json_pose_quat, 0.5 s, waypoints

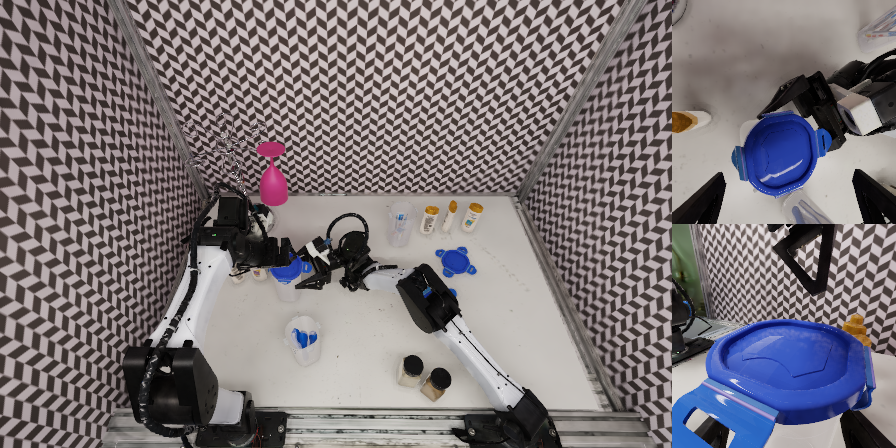R 356 209 95, -43 90 7, 90 43 3, 74. L 342 241 198, 42 -36 -83, -12 -93 35, 94. Camera -112 75 887, 63 2 -78, 1 -100 -2
{"right": {"position": [0.356, 0.209, 0.095], "rotation": [0.614, -0.356, -0.580, -0.400], "gripper": 0.074}, "left": {"position": [0.342, 0.241, 0.198], "rotation": [0.185, 0.957, -0.019, 0.222], "gripper": 0.094}}

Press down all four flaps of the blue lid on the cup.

{"right": {"rotation": [0.613, -0.356, -0.580, -0.401], "gripper": 0.068}, "left": {"position": [0.333, 0.243, 0.193], "rotation": [0.181, 0.959, -0.014, 0.218]}}
